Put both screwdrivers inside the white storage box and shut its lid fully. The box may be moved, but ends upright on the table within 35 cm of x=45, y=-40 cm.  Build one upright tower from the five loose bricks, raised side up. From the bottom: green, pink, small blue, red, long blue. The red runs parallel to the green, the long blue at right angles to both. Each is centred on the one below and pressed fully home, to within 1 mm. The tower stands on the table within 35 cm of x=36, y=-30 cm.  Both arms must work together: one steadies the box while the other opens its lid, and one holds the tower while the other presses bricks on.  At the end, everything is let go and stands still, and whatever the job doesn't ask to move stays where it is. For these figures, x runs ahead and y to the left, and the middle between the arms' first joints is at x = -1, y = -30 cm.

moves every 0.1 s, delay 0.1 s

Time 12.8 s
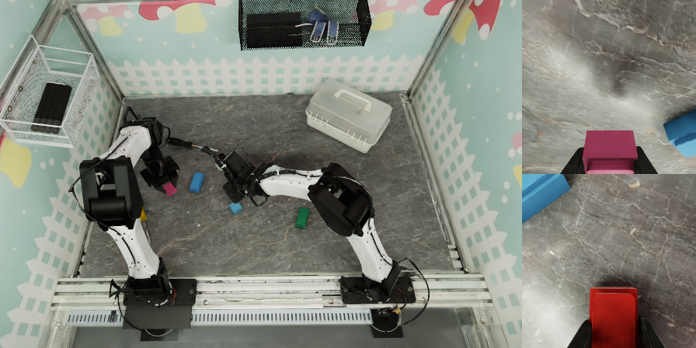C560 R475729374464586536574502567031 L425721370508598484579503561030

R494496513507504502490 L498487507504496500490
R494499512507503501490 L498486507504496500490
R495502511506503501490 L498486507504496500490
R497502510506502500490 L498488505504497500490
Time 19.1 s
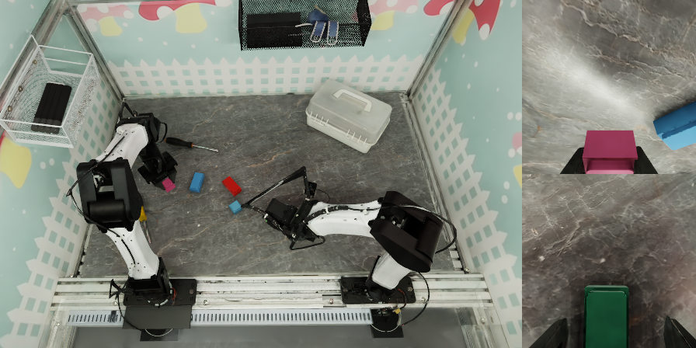C560 R532729348519584552595497470069 L424718372509599488576501564031

R499505503503501500500
R499502502503500500500
R500499502503500500500
R499497503503500500500
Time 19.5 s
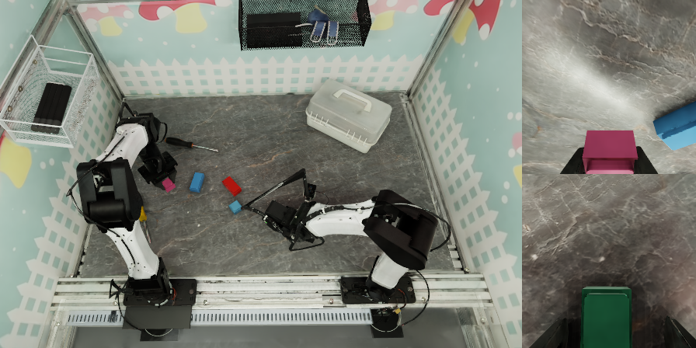C560 R532731348519584552595498470069 L424718372509599488576501564031

R500496503503500500500
R500496502
R501496502
R501497502
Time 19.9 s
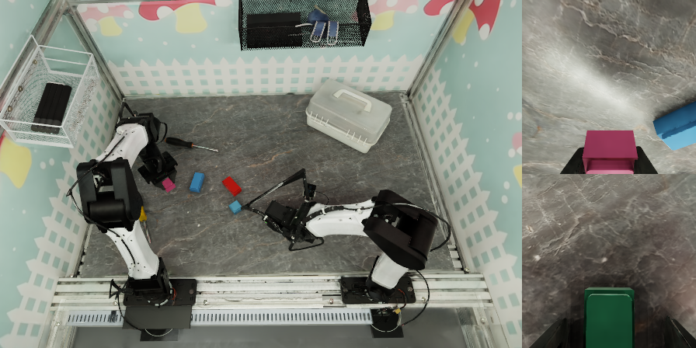C560 R532731349519583553595498470069 L424718372509599488576501564031

R501497501
R500498501
R499498500
R499498500
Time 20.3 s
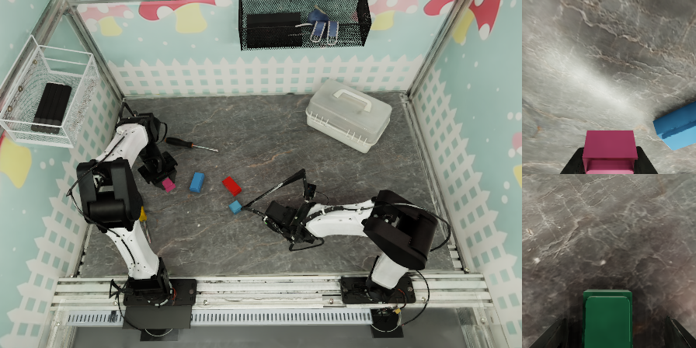C560 R532731349519582554595498470069 L424718372509599488576501564031

hold
hold
hold
hold
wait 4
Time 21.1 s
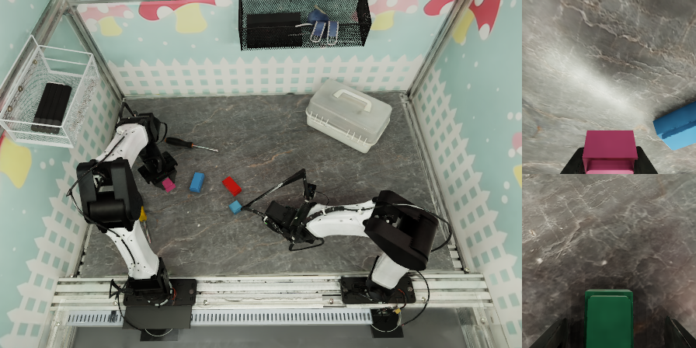C560 R532730349519582554595498469069 L424718372509599488576501564031

hold
R498500500
R496501500
R495501500
R494501500
R495501501500501500460
R496501501500501500460
R496501502500500499460
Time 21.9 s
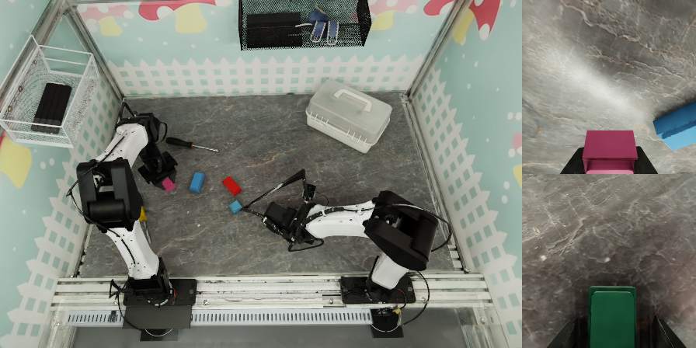C560 R531730348518582554595500469031 L424718372509599488576501564031

R497501502500500499469
R497501502500500499470
R498502501500500499470
R499502501500500499470
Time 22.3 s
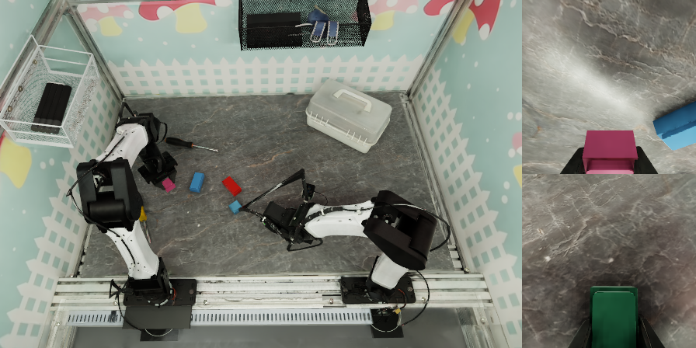C560 R530730349518582554595500469031 L424718372509599488576501564031

R498487500500499499490
R496474500
R483468500499492500490
R472468501500487501490
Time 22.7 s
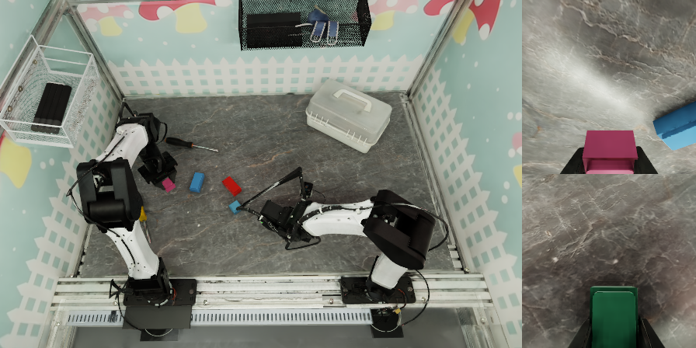C560 R528726350518582554595499470031 L424718372509599488576501564031

R472475499499485500490
R468482498499482499490
R464487498498480499490
R466492498498481499490
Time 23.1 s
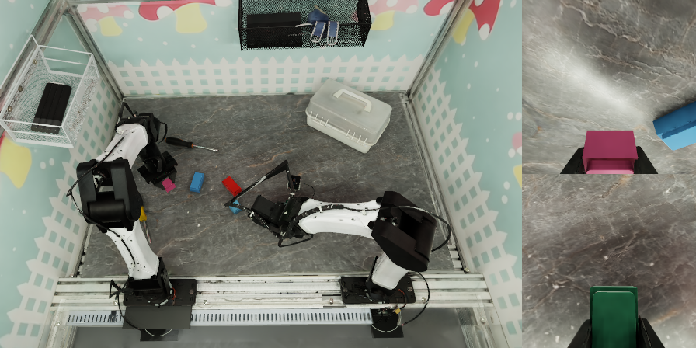C560 R518718350509581558599500485031 L424718372509599488576501564031

R461495499497480499490
R457496499497479499490
R459496499497480500490
R456497498498479502490
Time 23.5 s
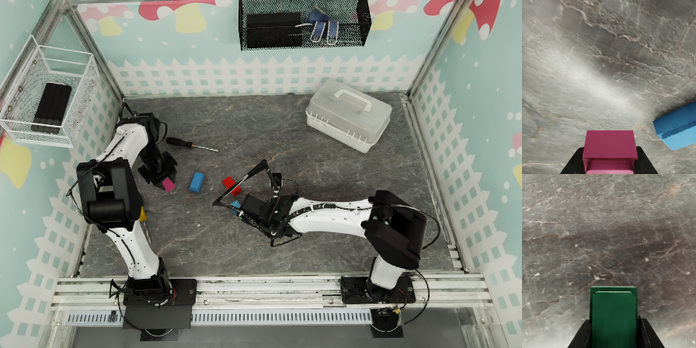C560 R506717351501581558600497502031 L424718372509599488576501564031

R454499498498478502490
R458500499498480502490
R453501499498479502490
R451502499498477502490
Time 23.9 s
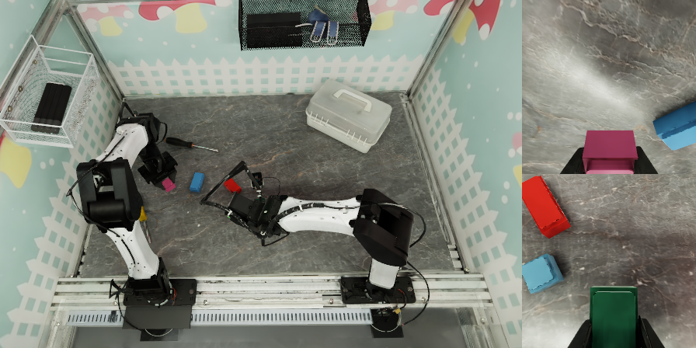C560 R496717351493582557598496519031 L424718372509599488576501564031

R454502499498479503490
R453504498498478503490
R451505498498477503490
R453504498498479504490
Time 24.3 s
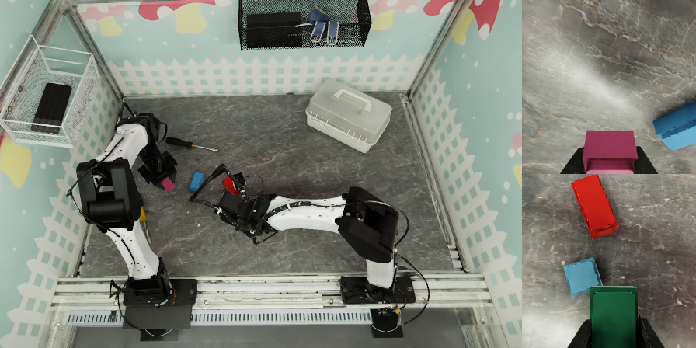C560 R484719352484583554593495536031 L424718372509599488576501564031

R451505497498478504490
R452504497499478504490
R452503498499479504490
R460508497499481504490
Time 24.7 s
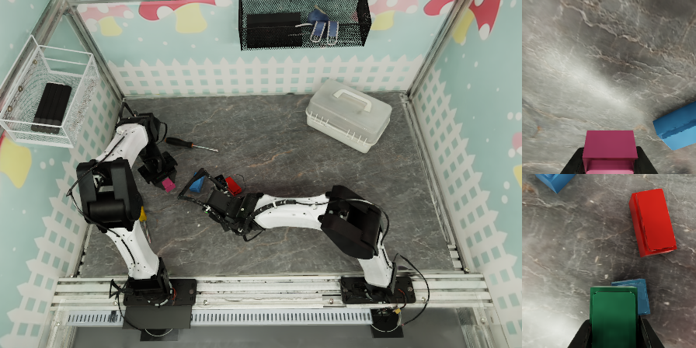C560 R473722352475583549585495552031 L424718372509599488576501564031

R468510496499485505490
R475512496498487504490
R477510497498490505490
R479504497499492505490
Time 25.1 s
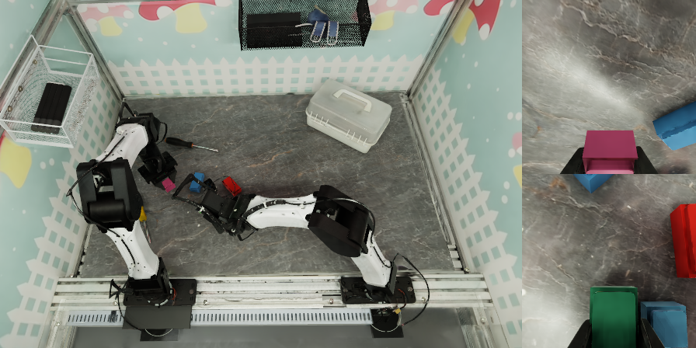C560 R468727352471584546580494560031 L424718372509599488576501564031

R482502498499493506490
R484501498499494506490
R485503498499495506490
R488507498499496505490
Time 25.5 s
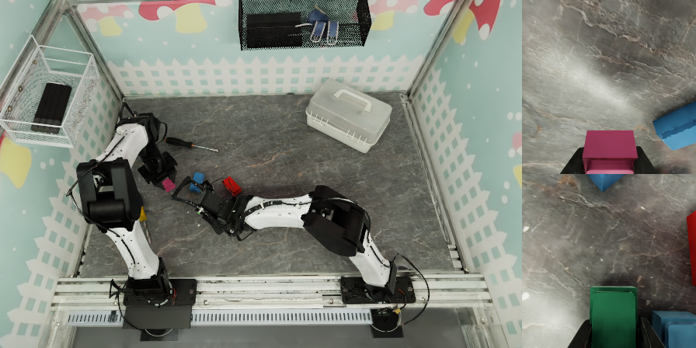C560 R466728352469584545578495562031 L424718372509599488576501564031

R490510498499496504490
R491508497499496504490
R493507497498496503490
R494506496498496503490
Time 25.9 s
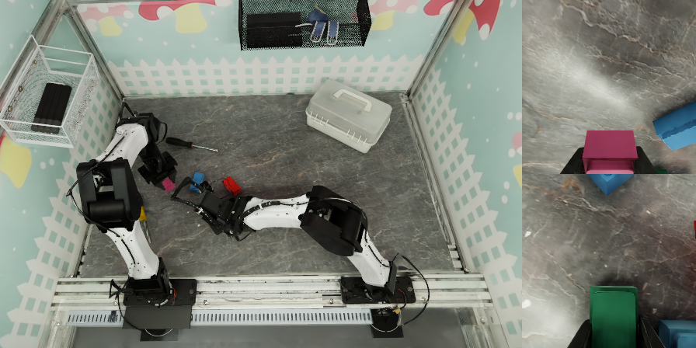C560 R465729352468583546578496562031 L424718372509599488576501564031

R494506496498496502490
R494506496498496502490
R495506496498496502490
R496504496498497502490
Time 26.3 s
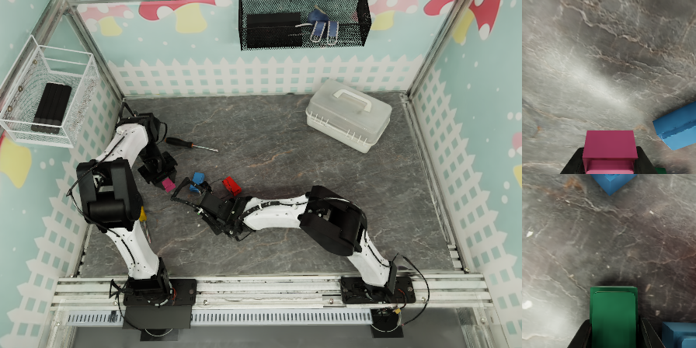C560 R464730352467583545578497563031 L424718372509599488576501564031

R497502498499498502490
R498501499
hold
hold
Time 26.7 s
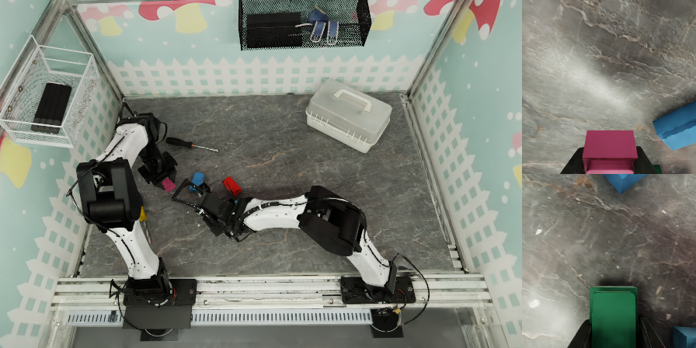C560 R463730351464583543576499565031 L424718372509599488576501564031

hold
hold
R502500500500500499526
R502501500500500499526
R502500500500500499523
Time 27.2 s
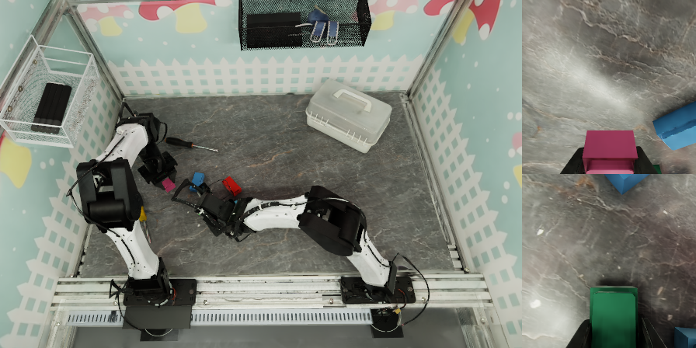C560 R463730351464583543576499565054 L424718372509599488576501564031

hold
hold
hold
hold
R495492505506501505500
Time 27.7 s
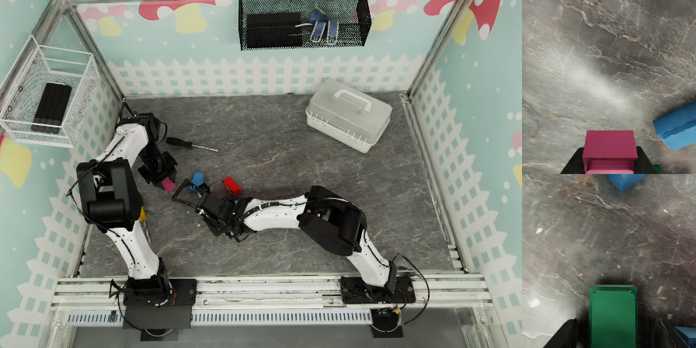C560 R463730351464583543576499565055 L424718372509599488576501564031

R489484510512502511500
R490480509516502515500
R489473507519502518500
R493471504519502519500
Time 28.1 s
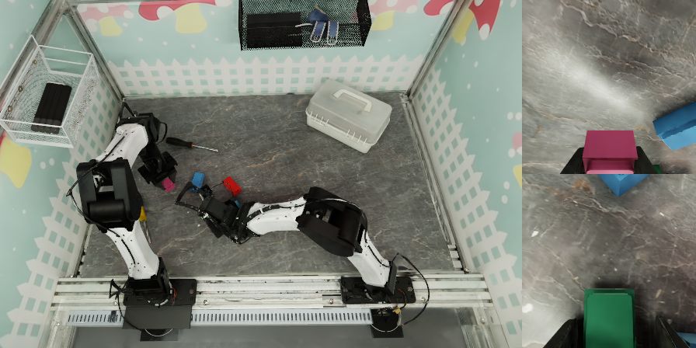C560 R463732352459576551577498564055 L424718372509599488576501564031

R495470502519502518500
R495469501518502518500
R495469500518501518500
R495468500517501519500
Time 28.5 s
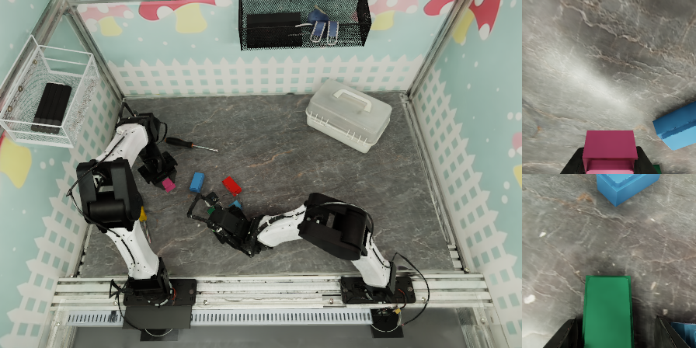C560 R465731350452563561577497564055 L424718372509599488576501564031

R496468500517501519500
R496468500517502519500
R495469500516502519500
R494471500515502518500
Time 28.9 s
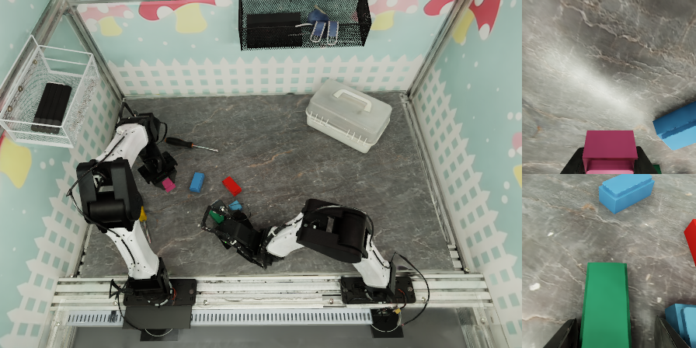C560 R467730348445550567576497565055 L424718372509599488576501564031

R496478499514502517500
R498488499510501512500
R499492499506501508500
R498491500504501507500
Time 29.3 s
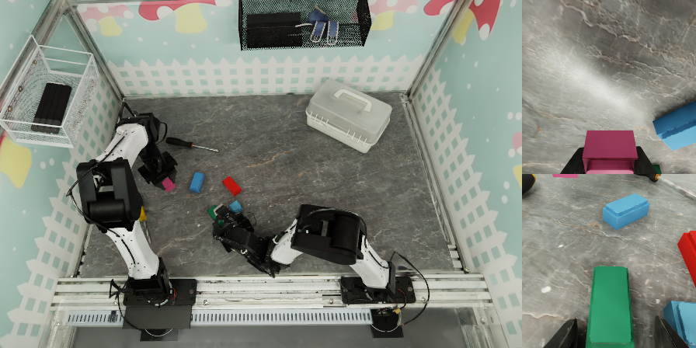C560 R467729347441539571576497565055 L424718372509599488576501564031

R497492499503501506500
R499497498502501504500
R500501497
R500500498501501502500
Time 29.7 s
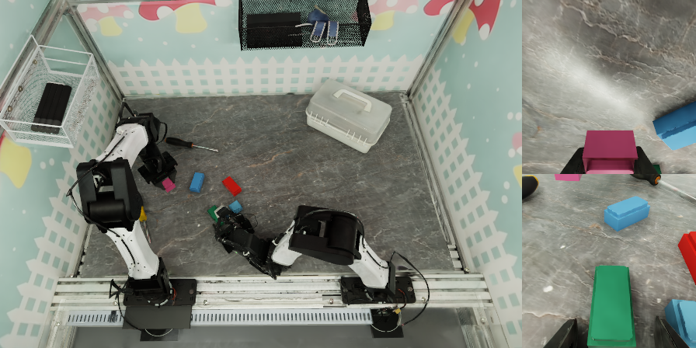C560 R467729346440538571576497565055 L424718372509599488576501564031

R499497499501501503500
R498494500501501504500
R498494501501501504500
R498494501501501504500
R498494501501501504500
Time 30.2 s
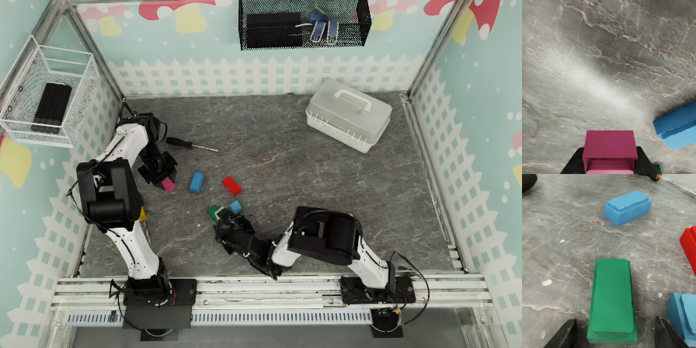C560 R467730346440538571576497565055 L424718372509599488576501564031

R499495500501501503500
R499497500
hold
hold
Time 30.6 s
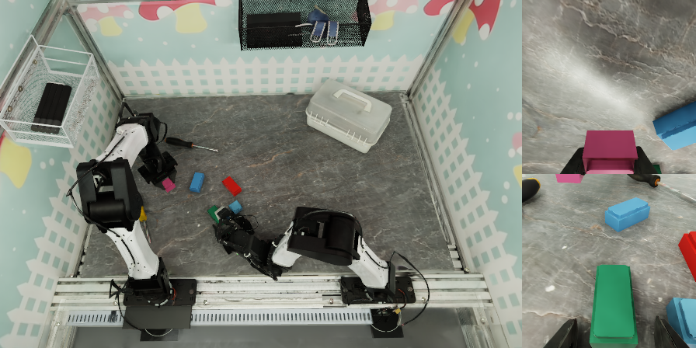C560 R467729346440536571576498565055 L424718372509599488576501564031

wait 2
R499502500 L514501493
R498503499499501500500 L527502487
R498503499 L525503486
R498501500 L532504484
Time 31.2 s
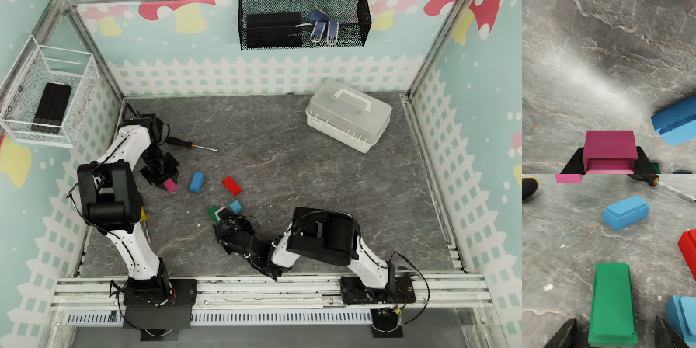C560 R467730346440536572576498565055 L430717370508599488578501563031

R497500501 L534506483
R497500501 L538507479
R497499501 L531505483
R497499501500501501460 L530505484
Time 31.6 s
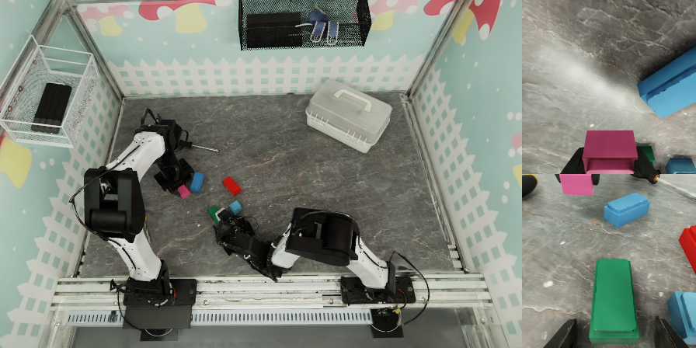C560 R467730346441536572577498564055 L441718365509599488579500561031

R496498501500501501460 L532506483499497500490
R496498501500500501463 L537507479499497500490
R497498501500500501470 L531506482
R499499500500500500470 L525507484499496500490
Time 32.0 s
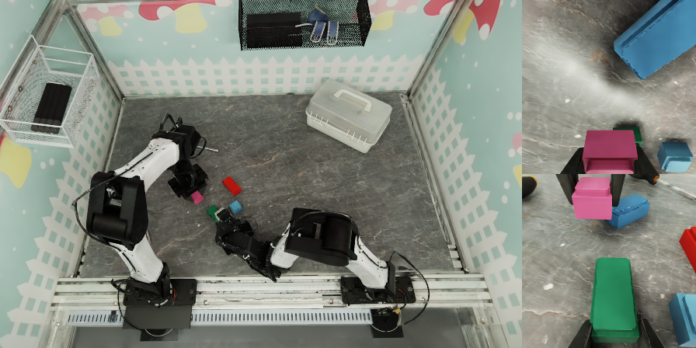C560 R467730346441536572577498564030 L452719360509599489580500561031

R499499500500500500470 L520508485499496501490
L519510484498496501490
L518509485498498501490
L514508487499497501490
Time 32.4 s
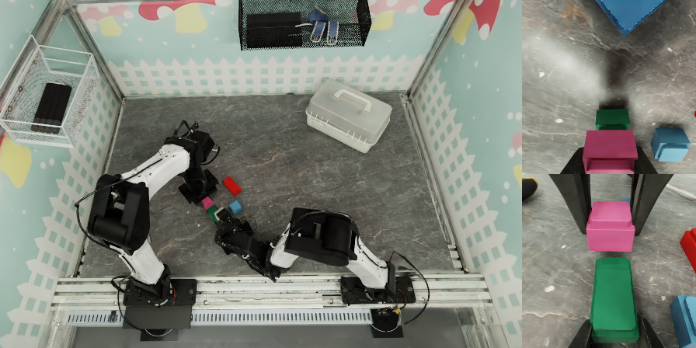C560 R466730346441535572577499564030 L457720356509599489578500562031

L509507489499497501490
L507507488
L506508489
L506508488
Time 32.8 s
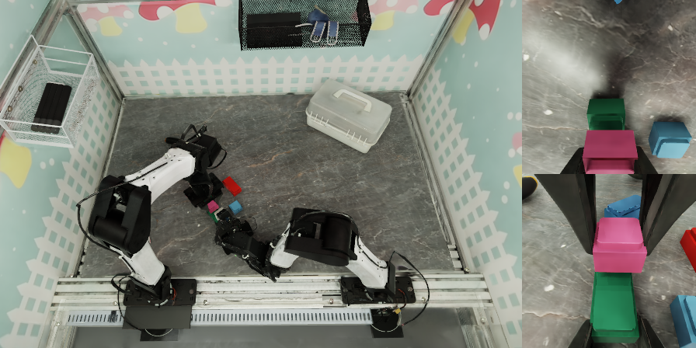C560 R466730346441536572577498564030 L460721354509599489578500563031

L506509488
L505508489
L503507491
L502505493
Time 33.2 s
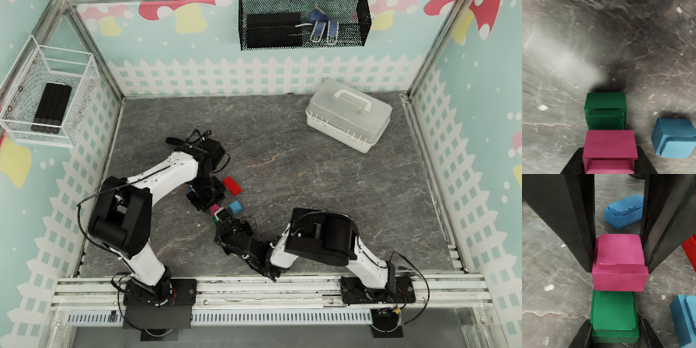C560 R466730346441536572577498564030 L462722352509599489577500563031

L501504494
L500504494
L500504494
L500504494
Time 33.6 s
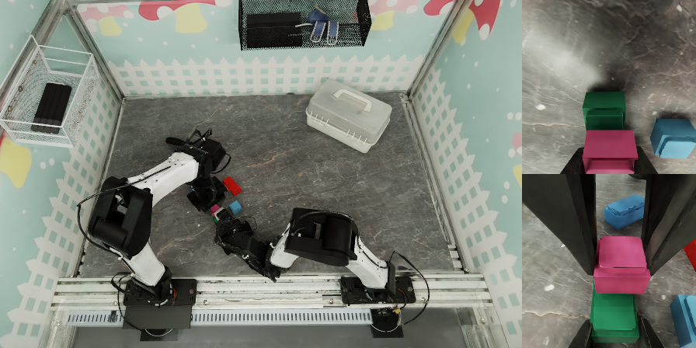C560 R466730346441536572577498564030 L462722352509599489577500564031

L500504494
L500502496
L500501498
hold
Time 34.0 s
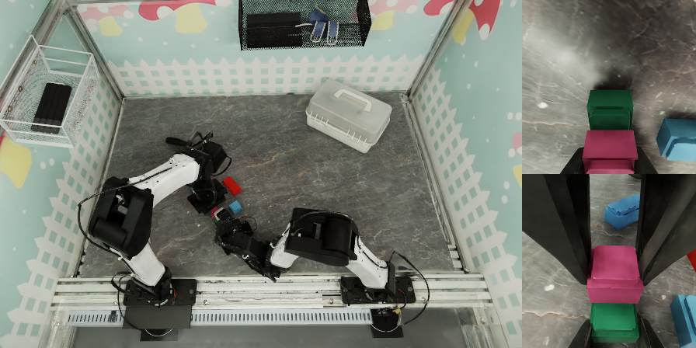C560 R466730346441536572577498564030 L462723351509599488577501564031

hold
L501500499
L501500498
L501502498
L500503499
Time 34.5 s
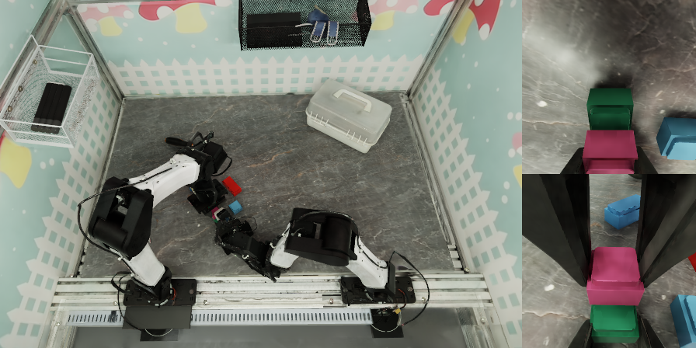C560 R466730346441536572577498564030 L462723351509599488577501564031

L500504500
L500505501
L500505501
L500506501
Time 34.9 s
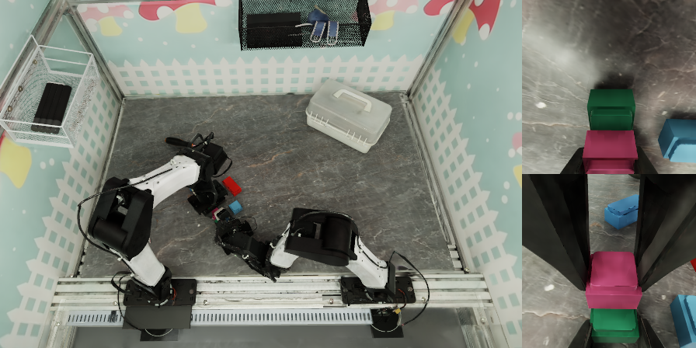C560 R466730346441536572577498564030 L462724350509599488577501564031

L499507499
L498508498
L498507498
R499498500 L498507498
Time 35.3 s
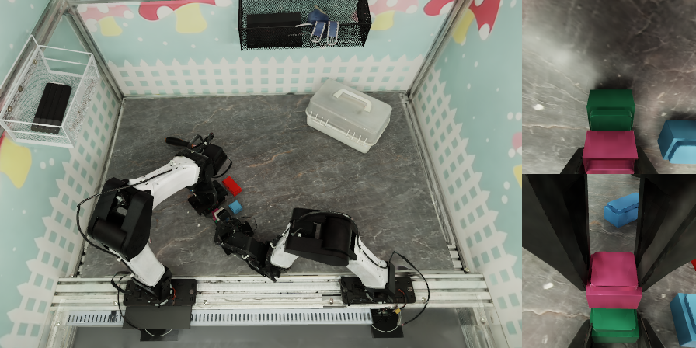C560 R467730346441536572577498564030 L462725350510599490577499564031

R499498500 L498507498
R499498500 L498507498
L498507498
L498507498
L498506498
L498506498
L498507498
R499498500 L498507498
L498506498
L498506498
L498507498
L498504501
L499502503
L499502504
L499502505
L499502506
L499502506
L499502506
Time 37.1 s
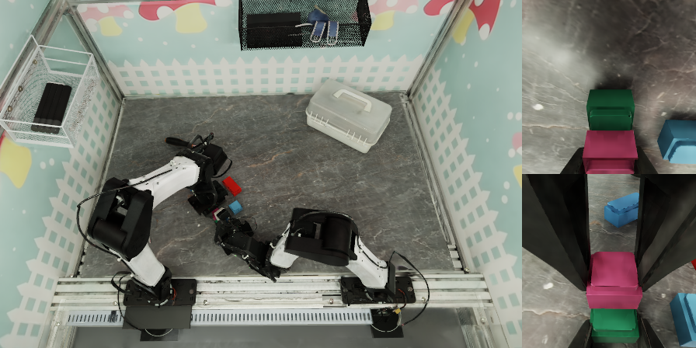C560 R467730346441536572577498564030 L462725350509599489577500564031

L499502506
L499503506
L499505505
L499507503
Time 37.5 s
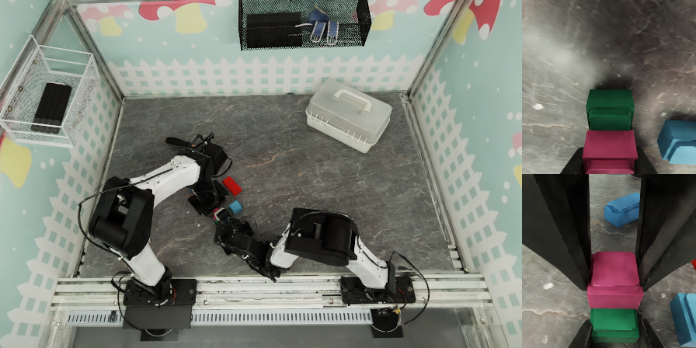C560 R467730346441536572577498564030 L462725351509599488577501564031

L498509500
L498509499
L498510497
L498511496
L498510496
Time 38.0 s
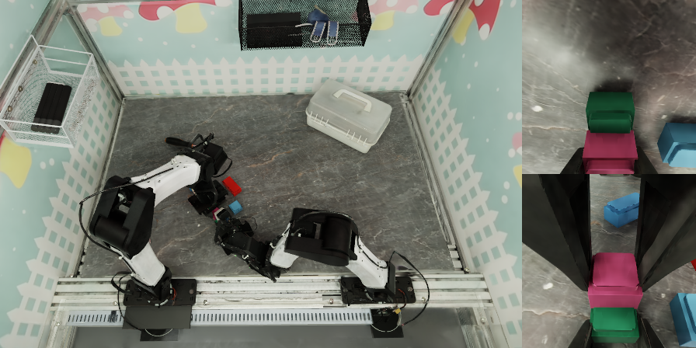C560 R467730346441536572577498564030 L462726351509599488577500564031

L499507497
L498507496
L498507496
L498507496
L498507496
L498507496
L498507496
L498507496
L498507496
L498507496
L498507496
L498507496
L499504498
L499501500
L499501500500501501525
L500501501500501501525
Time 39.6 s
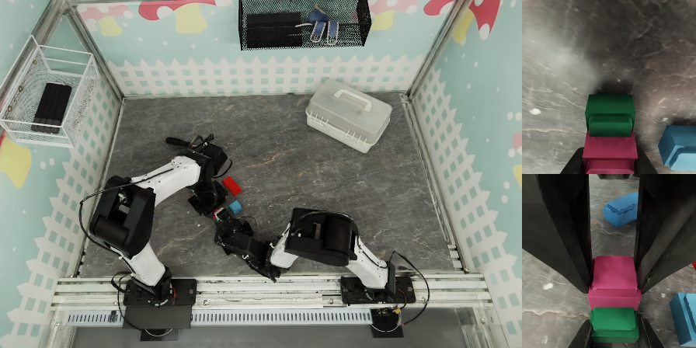C560 R466730346441536572577499564030 L462726351509599488577500564032

L500501501500501501521
R505509500498500496490
R508514501497501494490 L500498501
R508515500497501494490 L500498501
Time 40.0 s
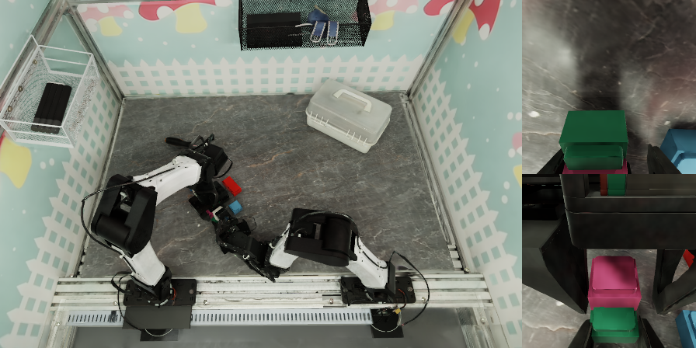C560 R464727346439531573577501564030 L462727351509599487577501564054

R508514500497501494490 L499486502
R507512500498501495490 L498474503
R506509500498501497490 L506469509501503500500
R504506500 L513470512500505500500
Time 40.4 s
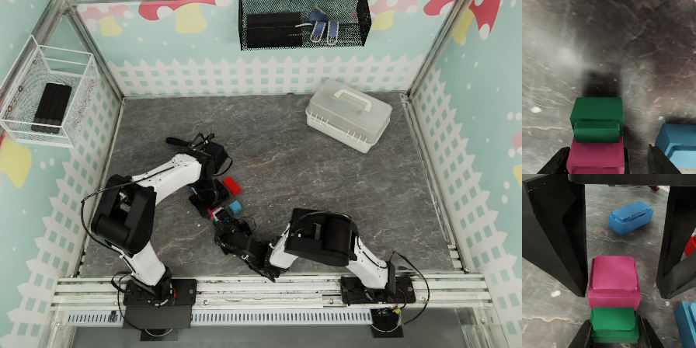C560 R465729346440534573577499564030 L463722353509599488577501564054

R503504499 L521480515500508500500
R501503499 L527491516498510501500
L528504511497511502500
L526508509497510502500
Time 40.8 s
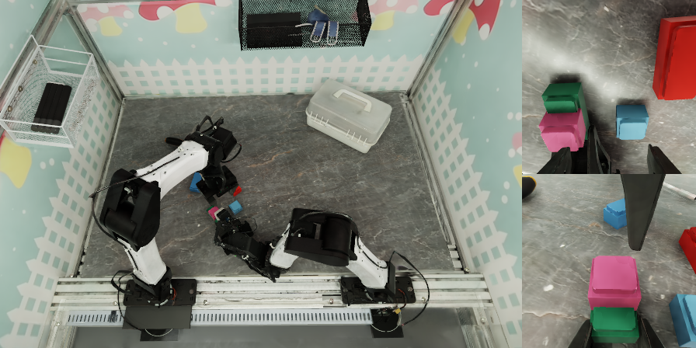C560 R466730346442536573578498563030 L472718360509599489582499557054

L518514502498507501500
L511517497499504501500
L505515495
L503516494
